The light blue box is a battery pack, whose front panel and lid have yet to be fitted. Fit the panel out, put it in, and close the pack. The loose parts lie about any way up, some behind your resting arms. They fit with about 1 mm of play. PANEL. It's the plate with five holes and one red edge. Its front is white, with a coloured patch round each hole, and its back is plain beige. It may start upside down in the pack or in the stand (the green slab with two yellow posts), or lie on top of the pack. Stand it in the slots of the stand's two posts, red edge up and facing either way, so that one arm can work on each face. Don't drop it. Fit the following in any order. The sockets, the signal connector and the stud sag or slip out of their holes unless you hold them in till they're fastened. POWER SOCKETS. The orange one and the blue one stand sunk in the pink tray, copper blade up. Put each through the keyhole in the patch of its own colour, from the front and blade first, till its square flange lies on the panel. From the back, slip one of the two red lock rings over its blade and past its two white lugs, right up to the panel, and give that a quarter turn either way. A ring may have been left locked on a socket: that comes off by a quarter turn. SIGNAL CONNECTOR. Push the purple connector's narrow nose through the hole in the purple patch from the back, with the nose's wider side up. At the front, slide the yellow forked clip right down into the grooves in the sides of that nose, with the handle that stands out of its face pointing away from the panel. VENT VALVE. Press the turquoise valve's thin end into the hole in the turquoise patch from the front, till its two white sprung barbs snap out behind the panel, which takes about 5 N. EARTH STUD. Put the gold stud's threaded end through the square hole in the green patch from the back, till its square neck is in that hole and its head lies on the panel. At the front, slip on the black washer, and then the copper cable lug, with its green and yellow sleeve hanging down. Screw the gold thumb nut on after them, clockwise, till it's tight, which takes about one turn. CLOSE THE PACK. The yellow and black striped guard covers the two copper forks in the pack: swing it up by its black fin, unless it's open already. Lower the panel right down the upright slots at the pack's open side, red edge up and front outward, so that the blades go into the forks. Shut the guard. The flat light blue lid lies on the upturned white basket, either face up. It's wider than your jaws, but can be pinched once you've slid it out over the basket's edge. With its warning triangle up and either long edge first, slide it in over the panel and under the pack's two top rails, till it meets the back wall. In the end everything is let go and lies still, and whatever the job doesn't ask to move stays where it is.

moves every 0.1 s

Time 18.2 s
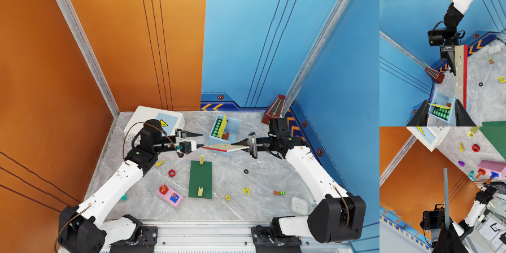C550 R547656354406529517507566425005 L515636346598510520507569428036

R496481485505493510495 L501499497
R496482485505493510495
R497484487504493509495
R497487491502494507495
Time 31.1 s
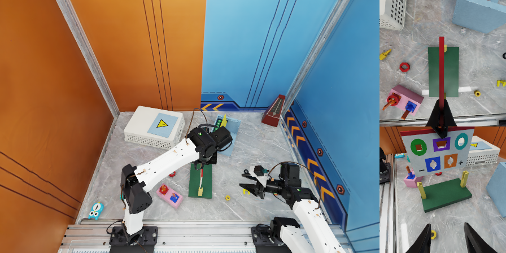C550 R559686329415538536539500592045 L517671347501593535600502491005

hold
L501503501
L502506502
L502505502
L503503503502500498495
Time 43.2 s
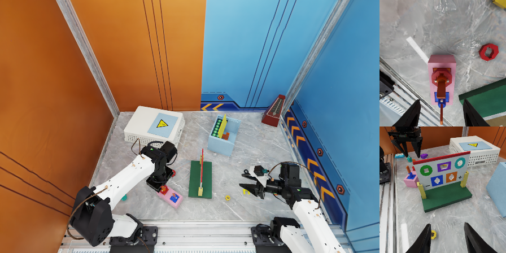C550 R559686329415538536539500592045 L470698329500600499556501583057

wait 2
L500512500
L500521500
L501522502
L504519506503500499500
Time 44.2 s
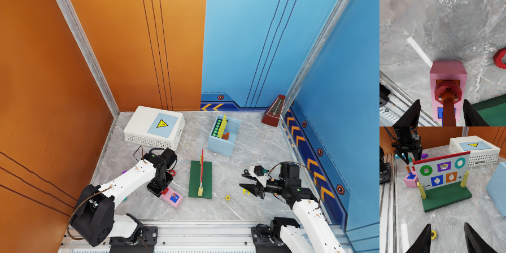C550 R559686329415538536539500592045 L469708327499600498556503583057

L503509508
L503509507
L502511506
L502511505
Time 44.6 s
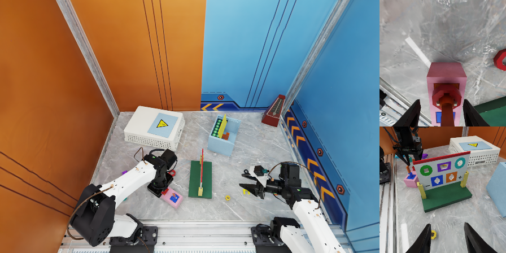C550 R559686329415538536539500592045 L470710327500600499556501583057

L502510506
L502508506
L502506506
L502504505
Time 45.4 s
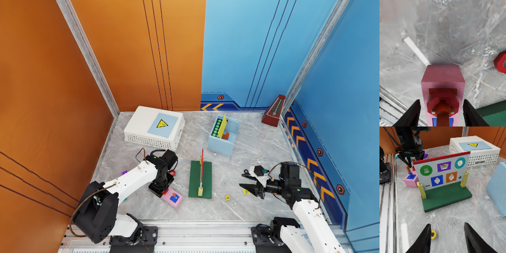C550 R559686329415538536539500592045 L470712328500600499556501583047

L500500502501500501460
L499500501501500501462
L499500501500500501463
L499500500500500501463
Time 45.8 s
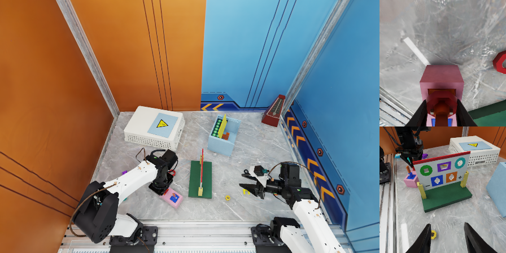C550 R559686329415538536539500592045 L470712328500600500556500583037

L499500500500500501463
L499500500500506501490
L499500500500511501490
L499500500500519501490
L499500500500524501490
L499500500500528501490
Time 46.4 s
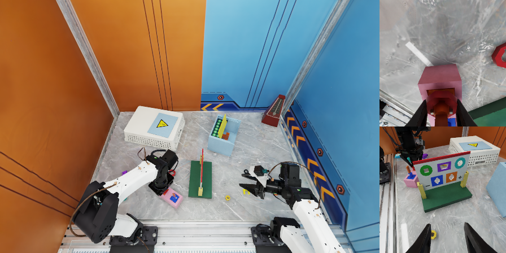C550 R559686329415538536539500592045 L470712328499600500567501574037

L499500500500530501490
L499500500500532501490
L499500500500532501490
L499499500500532500490
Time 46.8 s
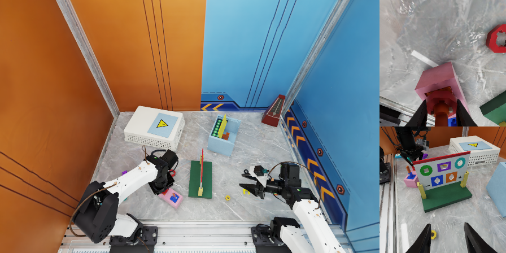C550 R559686329415538536539500592045 L471712328499600500585501553037

L499499500500532500490
L499499500500532500490
L500499500500533500490
L500499500500533500490
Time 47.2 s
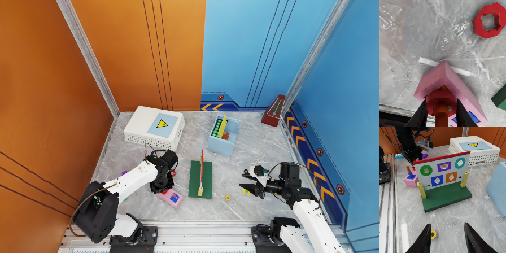C550 R559686329415538536539500592045 L471712328499600500596501527037

L500499499500532500490
L500499499500532500490
L500499500500532500490
L499499500500532500490
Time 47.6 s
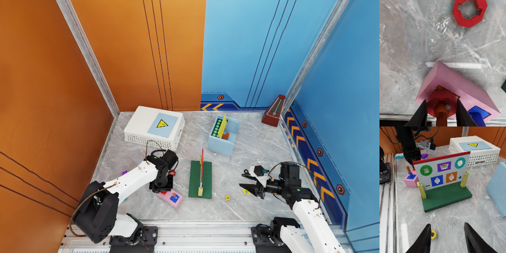C550 R559686329415538536539500592045 L471712328499600500600501499037

L499499500500532500490
L500499499500532500490
L500499499500532500490
L500499499500532500490
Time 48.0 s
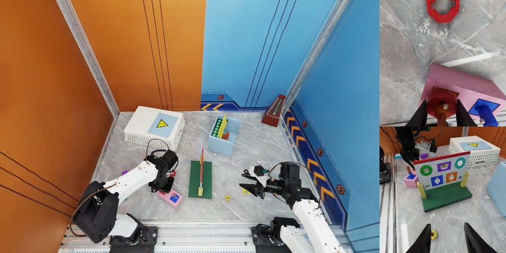C550 R559686329415538536539500592045 L471712328499600500596501471037

L499499499500532500490
L499499500500530500490
L500499500500527500490
L500499499500519500490
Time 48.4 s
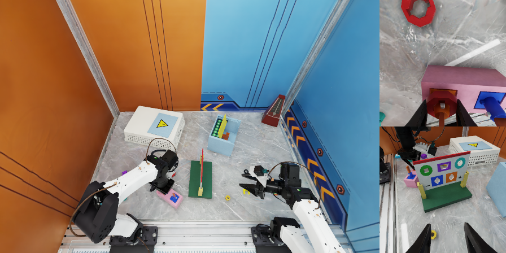C550 R559686329415538536539500592045 L471712328498600501585502448037

L500499499500512500490
L500499499500507500490
L500499499500505499490
L500499499500504499490
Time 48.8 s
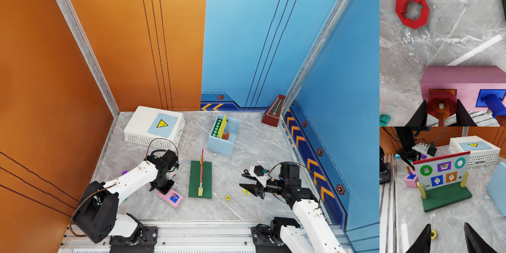C550 R559686329415538536539500592045 L471712328498600501582502443037

L500499499500503499490
hold
hold
hold
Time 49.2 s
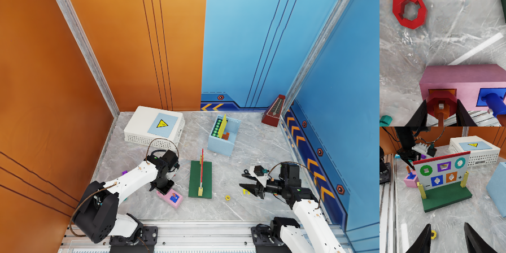C550 R559686329415538536539500592045 L471712328498600501581502441037

L501497500
L501496500
L501495500
L501493500
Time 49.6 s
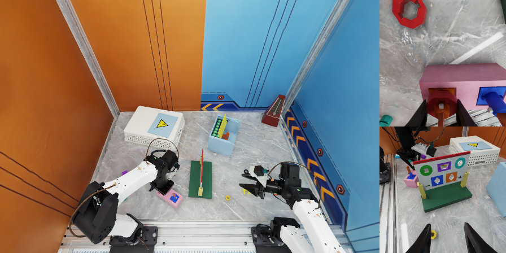C550 R559686329414538536539500592045 L471712328498600501580502440037

L501493500
L501492500
L502489501
L502485501
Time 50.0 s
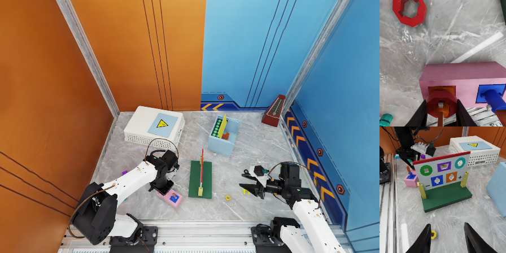C550 R559686329414538536539500592045 L471711327498600500580502440037

L503482502
L503481502
L503485502
L503489503
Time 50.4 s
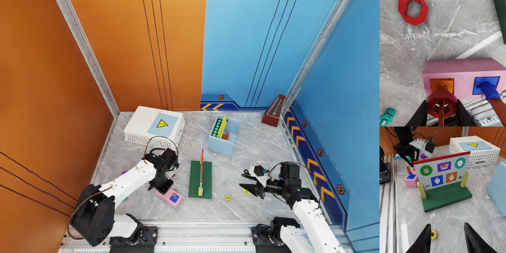C550 R559686329414538536539500592045 L470708327498600500580502440037

L503493503
L504493504
L504493504
L504493504
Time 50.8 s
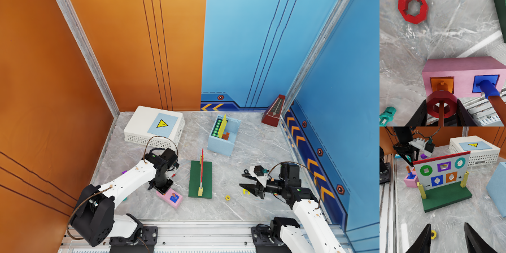C550 R559686329414538536539500592045 L470707327497600500580502440037

L504494504
L503496503
L502498502
hold
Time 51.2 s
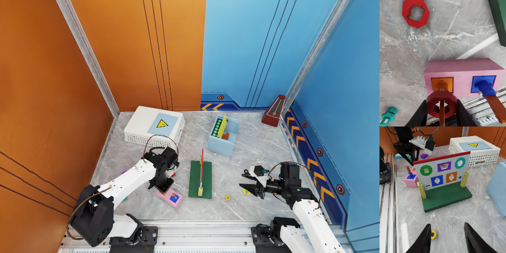C550 R559686329414538536539500592045 L471706328498600501580502440037

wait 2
L501489501
L501478501
L500469500
L499467497
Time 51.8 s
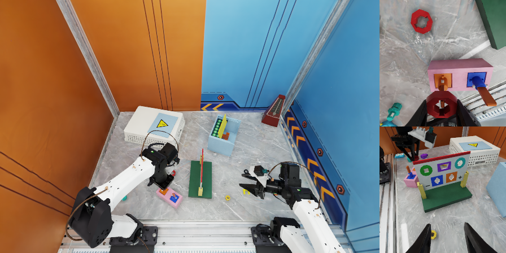C550 R559686329414538536539500592045 L472698330500600503580502440037

L491474493497495502490
L483482491496490502490
L474492489496483502490
L469496489496478501490
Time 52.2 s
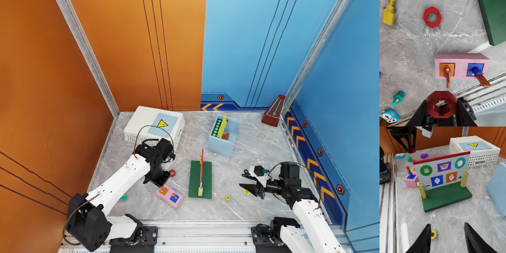C550 R559686329414538536539500592045 L469692329499600503584502446037

L468507490497476501490
L468518489496475501490
L470533488495477501490
L473540491496478500490
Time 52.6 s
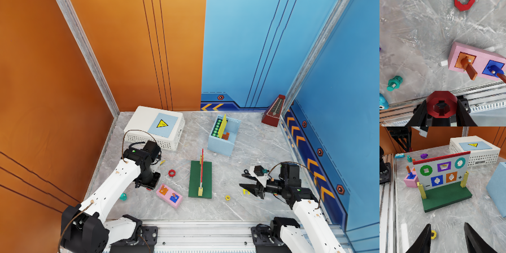C550 R559686329414538536539500592045 L458694326498600500595502468037

L481536496498482500490
L486536500500485499490
L489535503502487499490
L489535501502487499490
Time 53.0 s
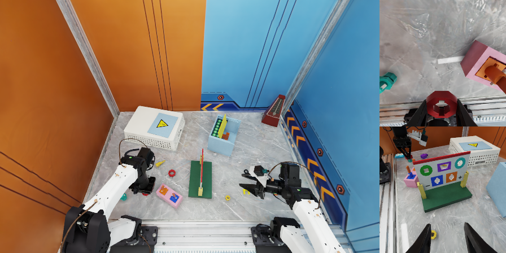C550 R559686329414538536539500592045 L451706323498600497599502486037

L490531502502489499490
L494521504502492499490
L495519503502494499490
L496518502501495499490
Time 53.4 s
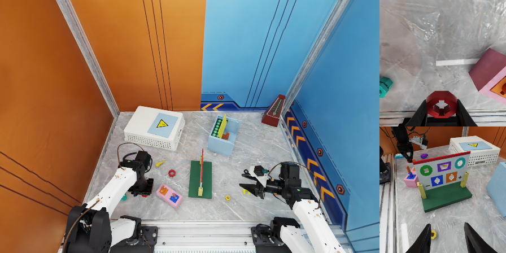C550 R559686329414538536539500592045 L449712324498600499600502493037

L495519498499495499490
L496518498499495499490
L497517498499495499490
L497517497498496499490
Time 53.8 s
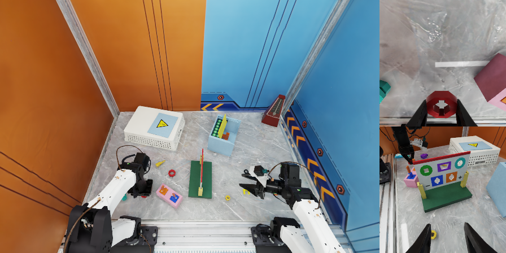C550 R559686329414538536539500592045 L448715325499600501600501497037

L497517496498496500490
L497517496498496500490
L498514496497497500490
L498511496497497500490
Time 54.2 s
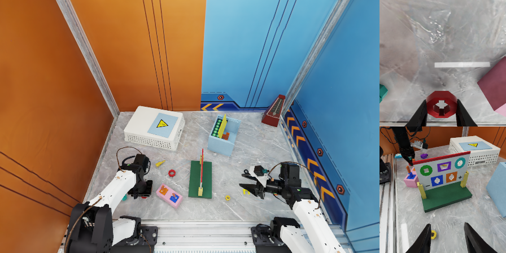C550 R559686329414538536539500592045 L447717325499600500600501498037

L498509496497497500490
L498508496498498500490
L499508495498498500490
L499508495498498500490
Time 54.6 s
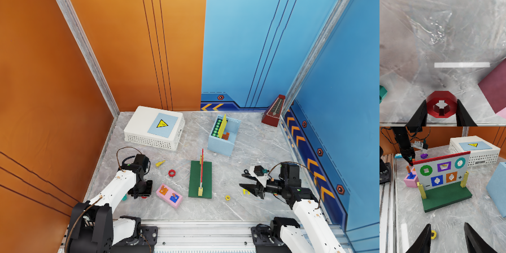C550 R559686329414538536539500592045 L447718325499600500600501499037

L499507495497498500490
L499505497
L500503499
hold
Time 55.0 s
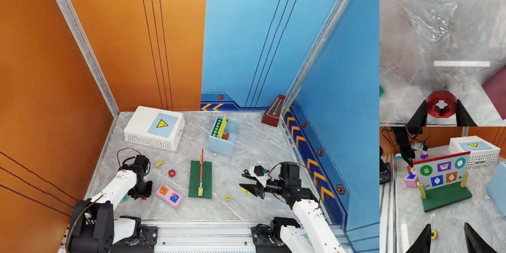C550 R559686329414538536539500592045 L447719324499600498600501501037

hold
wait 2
L500505499
L500509499
L500513500
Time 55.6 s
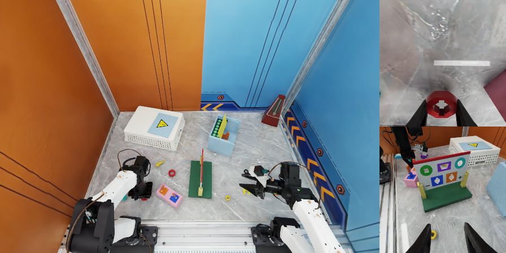C550 R559686329414538536539500592045 L447721323499600497600501501037

L500514502
L500509504
L501504504
L501500505
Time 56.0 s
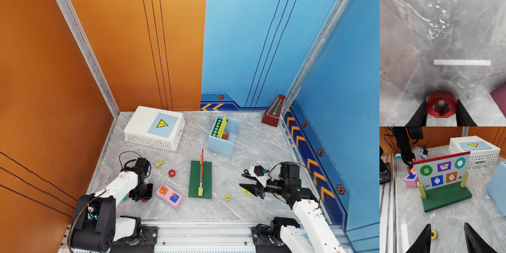C550 R559686329414538536539500592045 L447724323499600496600501501037

L500500505
L500500504
L500500504
L500500504503501499520
L500500504503501499520
L500500503502501500518
hold
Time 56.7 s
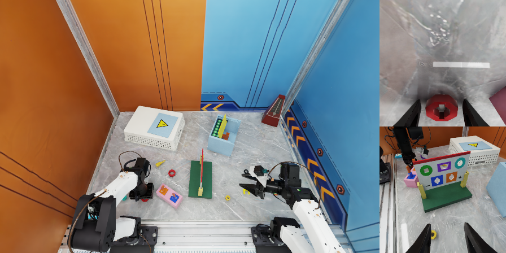C550 R559686329414538536539500592045 L447725324499600499600501502056

L500498499
L500498498
L500488498
L500478498
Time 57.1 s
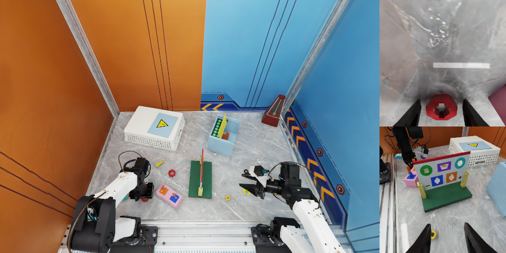C550 R559686329414538536539500592045 L447724324499600500600501501056

L501469499
L500465500
L504464497498503500500
L508464495496506501500
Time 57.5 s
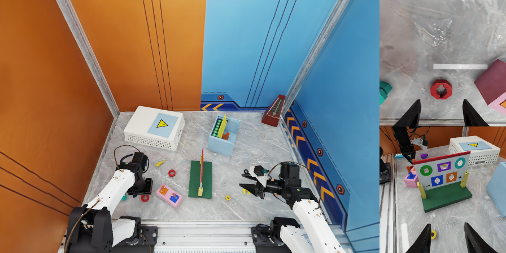C550 R559686329414538536539500592045 L447714326500600503600500501056

L516456495496512501500
L521450496496516501500
L524451496496519501469
L525456495495520502469
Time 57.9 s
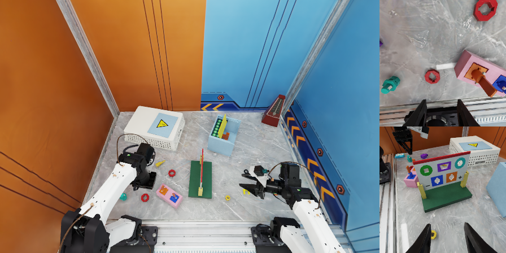C550 R559686329414538536539500592045 L455697328501600505598500482033

L525470493494521503484
L524480494494521503500
L515490494495514503500
L514497498496513502500
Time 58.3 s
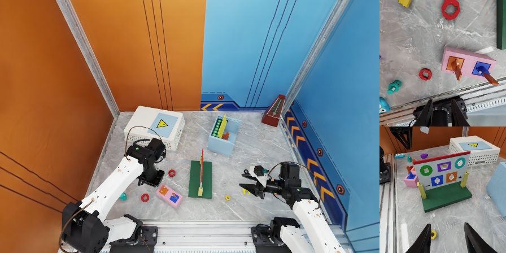C550 R559686329414538536539500592045 L463691327500600502593501462026

L514502499497512502500
L515504502498513501500
L514503503499510501500
L511503504500508500500
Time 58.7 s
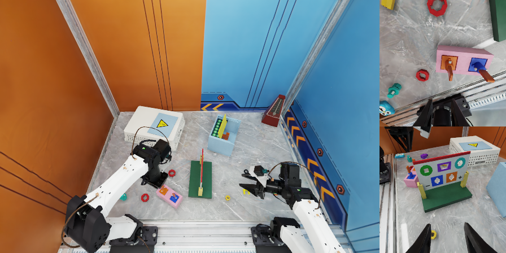C550 R559686329414538536539500592045 L466692326498600499588501453026

L510503505501506500500
L510504506501506500500
L510506505500506500500
L509508505500506500500
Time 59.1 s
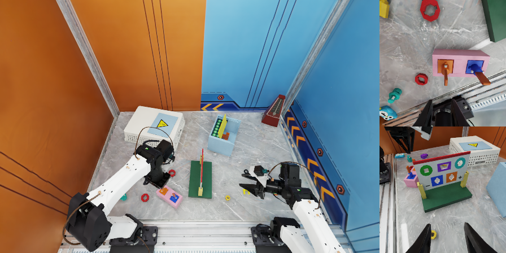C550 R559686329414538536539500592045 L469693327499600500585501447026

L508507504500505500500
L506506502500503500500
L504506501
L502506500
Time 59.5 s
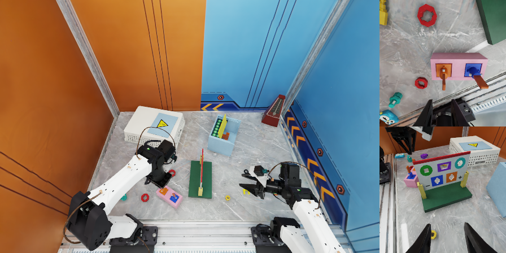C550 R559686329414538536539500592045 L470694328500600501583501445026

L502505500
L501505499
L501505499
L501504499
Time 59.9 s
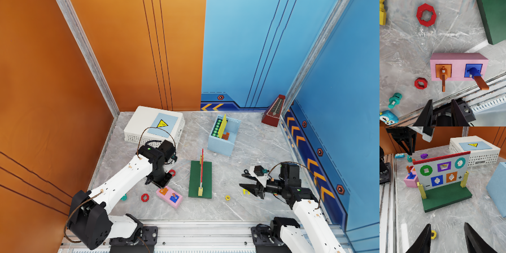C550 R559686329414538536539500592045 L470694328499600501583501445025

L501502499
hold
hold
hold
R495494507505498501500 L501510501
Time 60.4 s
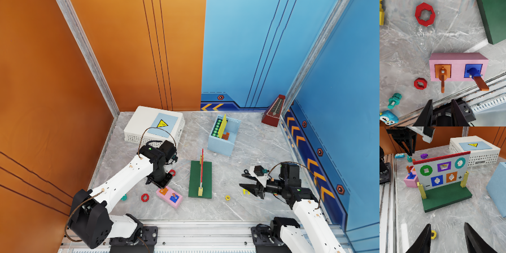C550 R558686329414537536539500592045 L471695328499600500583501444025

R491488513509496501500 L501520501
R485479522517493501500 L502524501
R482473530521491502500 L503522503501499499500
R480466535525490502500 L504515506502499498500
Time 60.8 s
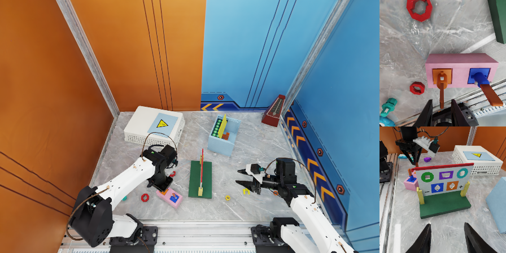C550 R554683333411533532530490595045 L470703327497600498583501444025

R479460539529490503500 L504511506502499498500
R478457538531490503500 L503507505502499498500
R478457537532489503500 L503506504
R478456536532489503500 L502503503
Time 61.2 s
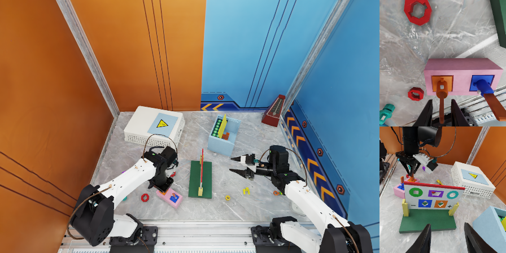C550 R548676342407525528521473594045 L471705327498600499583501444025

R478457536533489503500 L502501502
R478459534533488503500
R478460533532488503500
R480464529530490503500
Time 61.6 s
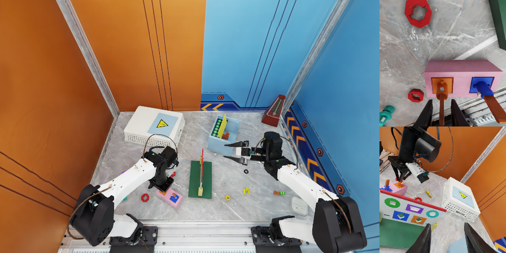C550 R540664355403515521509446584045 L471705328499600500583501444025

R483468524527491502500
R489478515519494502500 L500500500500499500474
R495486509513497501500 L500500500500499500474
R498493505507499501500 L500500500500499500492
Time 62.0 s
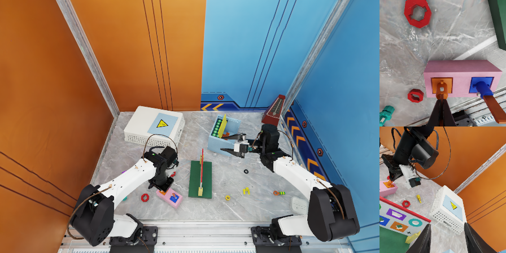C550 R537659358402510516505433574045 L471706328499600500583501444005

R498496504505500500500
R499497505504501500500
R499497505503501500500
R499497505
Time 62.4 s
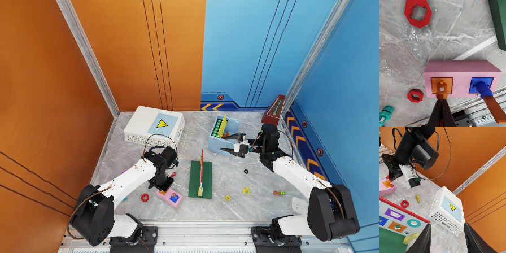C550 R536658359402510516505432573045 L471706328499600500583501444005

R499498504
R500499503
R500500502
R500500502 L500487500
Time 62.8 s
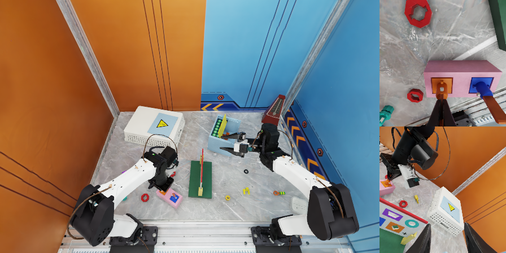C550 R536658359402509516505431572045 L471706328499600500583501445005

R500500502 L500474500
L500460501
L501451501
L501453499502502498496
